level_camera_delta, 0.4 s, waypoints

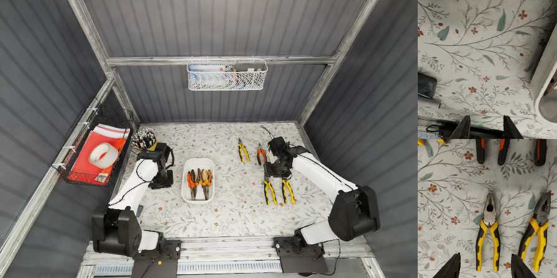R 303 770 388, 1 98 18, 100 -1 2, 51. L -218 751 320, -8 100 1, 98 8 18, 32. Camera 884, -1 78 62, 100 1 0

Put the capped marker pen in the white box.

R500500500500500500501 L447503446508433505501
